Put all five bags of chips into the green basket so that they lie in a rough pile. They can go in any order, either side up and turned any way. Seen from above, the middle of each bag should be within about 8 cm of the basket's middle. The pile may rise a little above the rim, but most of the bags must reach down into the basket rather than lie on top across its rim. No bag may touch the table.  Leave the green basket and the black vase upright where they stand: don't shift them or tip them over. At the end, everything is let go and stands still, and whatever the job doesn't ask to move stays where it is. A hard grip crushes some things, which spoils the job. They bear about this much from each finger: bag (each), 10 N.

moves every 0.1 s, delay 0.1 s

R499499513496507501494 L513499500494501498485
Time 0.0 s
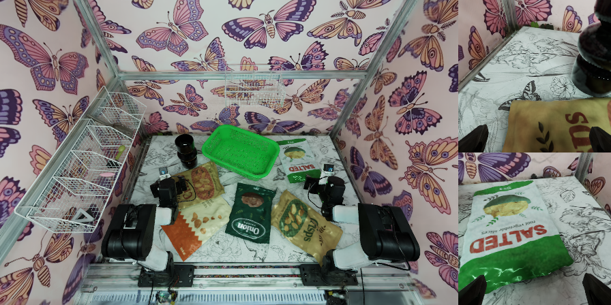C551 R602703373513543589599500486094 L425703370469540586594503533093

R497497526492514501494 L525498500488502495485
R497496539488522503500 L537496502483502493492
R500500541485528504500 L538495502481501492500
R505511535482533505500 L538506496475500492500
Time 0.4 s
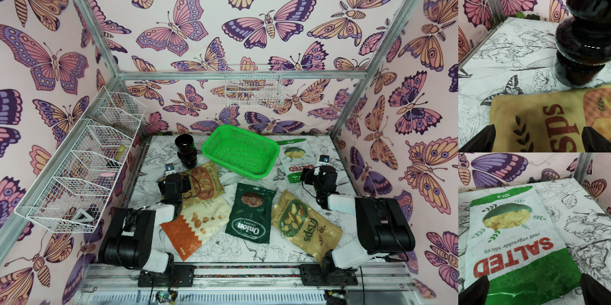C551 R599698387522548585596502474089 L437701373477551583597501526079

R507520529479535506500 L536517489471499492500
R508524525479535507500 L535521487470498493500
R507525522479535507500 L534527486470498494500
R506526520480535508500 L527526485473499495500
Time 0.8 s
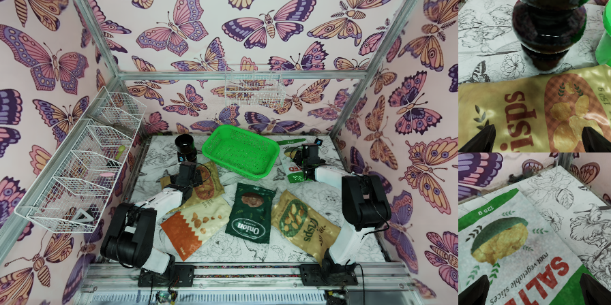C551 R598701403540563567584505446089 L450703373484571569597499523079

R504528517480534509500 L520521486477499495500
R506526509482530508500 L511514488484498497500
R509523501483526506500 L507508491490498498500
R508519488486518502500 L504505493494499499500
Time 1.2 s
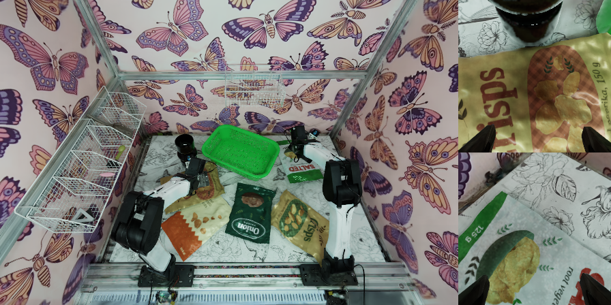C551 R598706416547575547565507424089 L455708371486582555597500523079

R507514483489512499500 L503503496497499499500
R505511480491507497500 L503500500
R504507487494505497500 L502500501
R503505493496503497500 L502500501
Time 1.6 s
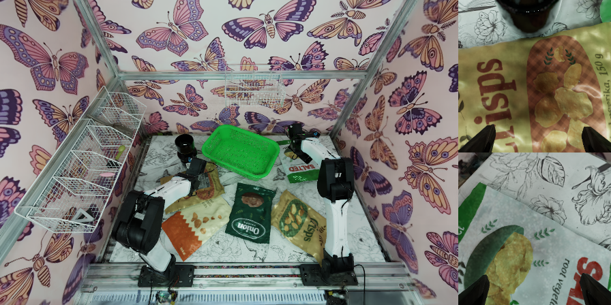C551 R598709413548579538559503419089 L456709369487584553597500524079

R502505495497502496500
R502504496497502496500
R502504496497502496500 L501499501
R502504496497501496500 L501498501
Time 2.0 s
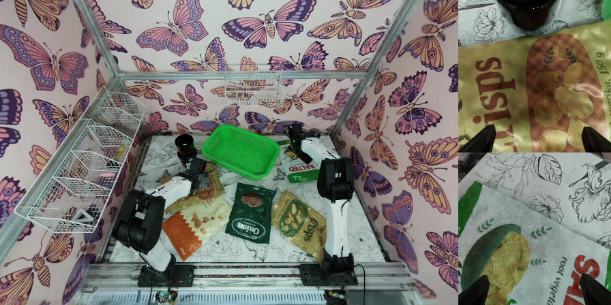C551 R598709412548579537558503418089 L456709369487584553597500524079

R502504496497501496500 L501498501
R501503497497501497500
R501502498
hold
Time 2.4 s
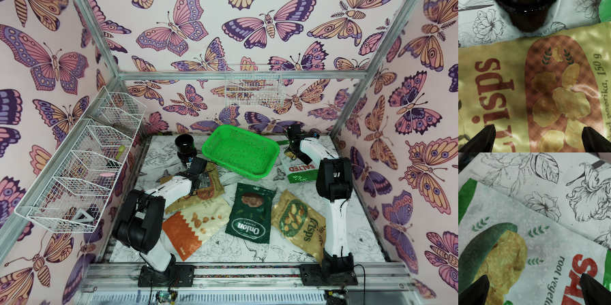C551 R598710412551579535557499418089 L456709370487584553597500524079

R501499499
hold
hold
hold
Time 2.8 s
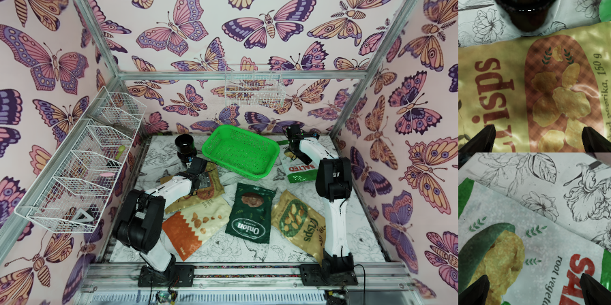C551 R599710411552579534557498418089 L456709370487584553597500524079

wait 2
R500507500501499500500
R499514500
R499521500
R499522501
R498522502
